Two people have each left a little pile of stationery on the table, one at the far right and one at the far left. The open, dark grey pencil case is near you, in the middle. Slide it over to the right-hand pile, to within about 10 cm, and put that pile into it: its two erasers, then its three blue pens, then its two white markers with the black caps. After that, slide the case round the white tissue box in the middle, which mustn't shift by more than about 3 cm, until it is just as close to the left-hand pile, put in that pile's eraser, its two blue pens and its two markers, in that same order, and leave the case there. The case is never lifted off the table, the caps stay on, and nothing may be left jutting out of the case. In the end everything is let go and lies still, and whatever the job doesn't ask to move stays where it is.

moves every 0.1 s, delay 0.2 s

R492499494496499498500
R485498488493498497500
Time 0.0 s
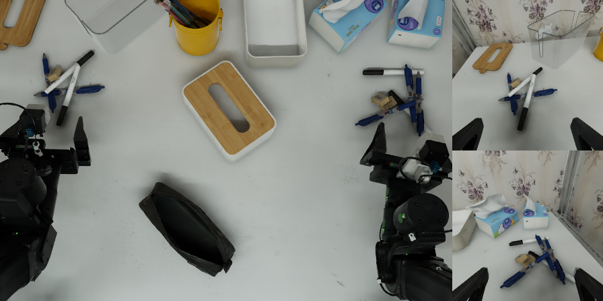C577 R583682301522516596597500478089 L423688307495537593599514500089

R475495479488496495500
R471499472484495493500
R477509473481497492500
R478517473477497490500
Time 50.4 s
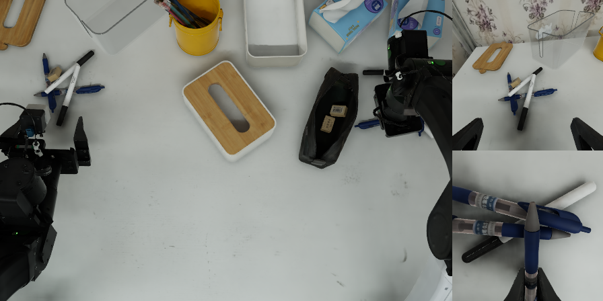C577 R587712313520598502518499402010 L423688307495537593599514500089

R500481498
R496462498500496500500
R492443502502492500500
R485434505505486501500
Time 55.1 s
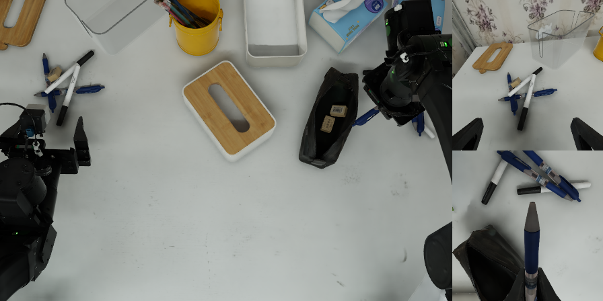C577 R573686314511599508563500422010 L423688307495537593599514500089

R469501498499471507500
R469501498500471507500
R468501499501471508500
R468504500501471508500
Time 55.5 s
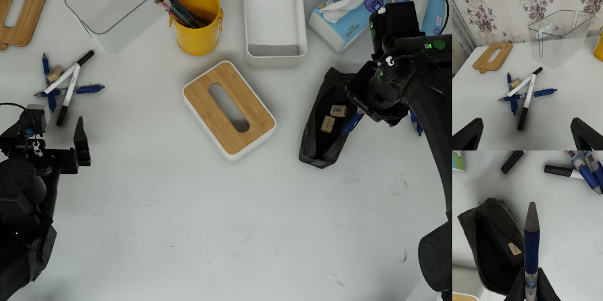C577 R565687313503600508580502440010 L423688307495537593599514500089

R471513500502475507500
R474521501502479506500
R481531501502485504500
R486530505503490504500
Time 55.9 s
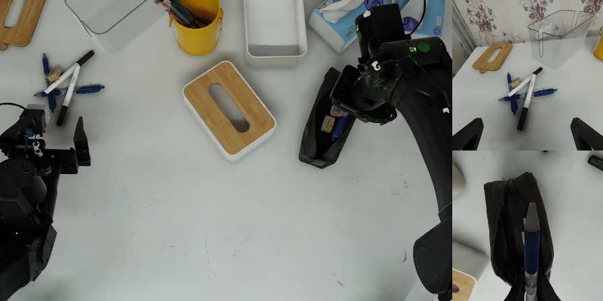C577 R557691313496600507591507460010 L423688307495537593599514500089

R490523507503494503500
R492519509504496503500
R492516509504497502500
R492515506503497502500
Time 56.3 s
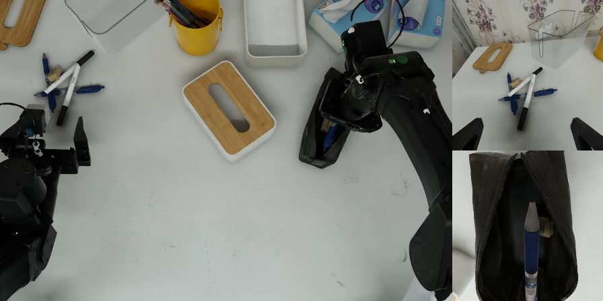C577 R555700313494600506593508465010 L423688307495537593599514500089

R493513505502497502500
R493511504502497502500
R494507503502497502500
R493507502502497502500
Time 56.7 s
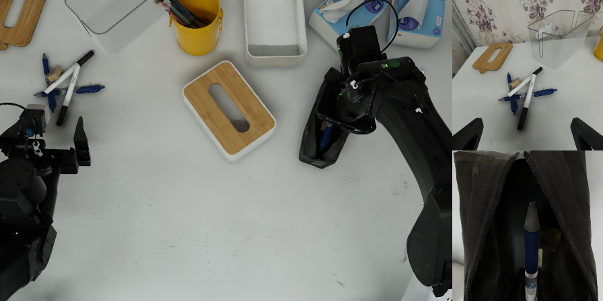C577 R555705314494600508593509465010 L423688307495537593599514500089

R493508502501497502500
R493509502501497502500
R494509501501497501500
R494506501501497501500
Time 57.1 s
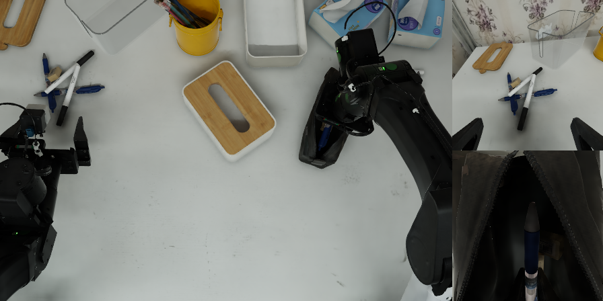C577 R555707314493599508593509466010 L423688307495537593599514500089

R494503501501497501500
R494501501501497502500
R495500501501497502500
R495500500501497501509
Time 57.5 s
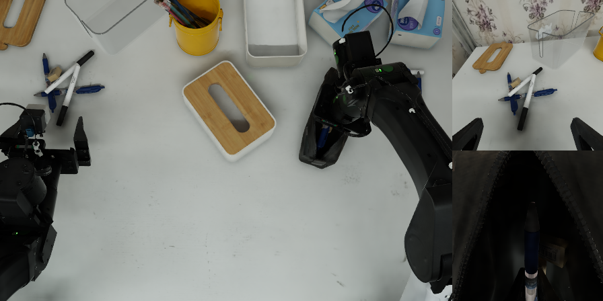C577 R554709314493599508594509466010 L423688307495537593599514500089

R496500500500498501509
R497500500500498501507
hold
hold
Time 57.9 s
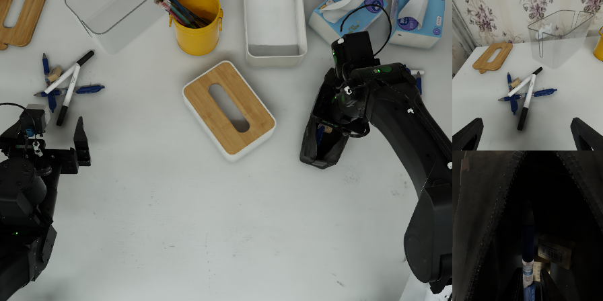C577 R553709314492599509594510468018 L423688307495537593599514500089

hold
hold
hold
hold
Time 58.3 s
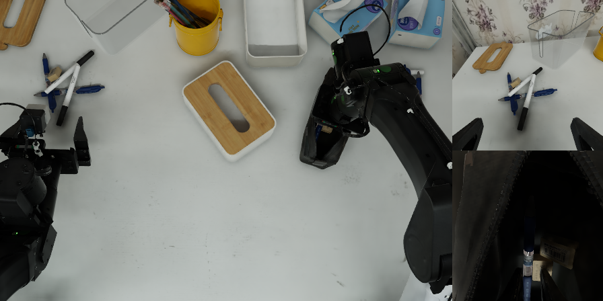C577 R553709314492599509594511469018 L423688307495537593599514500089

hold
R501487499
R502475498
R505452498
R507430499
R519433504504497498500
R532444506505494496500
R542460505504492494500
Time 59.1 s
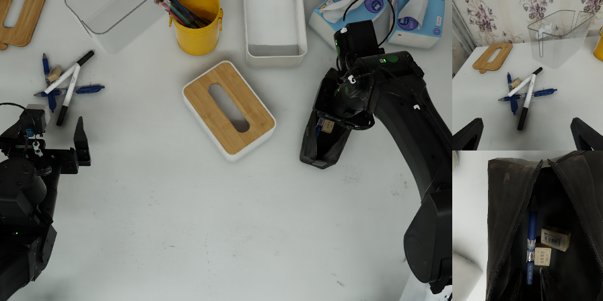C577 R553697316492599509595511470018 L423688307495537593599514500089

R547475508503489492505
R547482512504487490505
R547487516505486489500
R536494512503489491500
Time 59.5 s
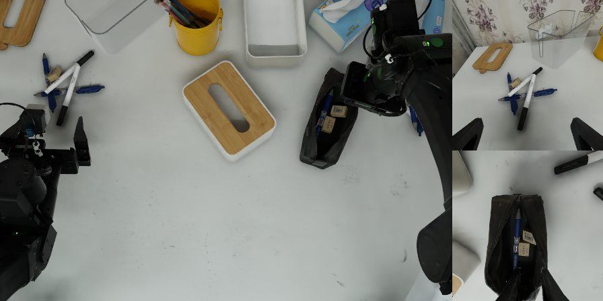C577 R565689319494599512597508478023 L423688307495537593599514500089

R537501512503489490500
R538504514503488490500
R542504517504487489500
R537501518504490491500
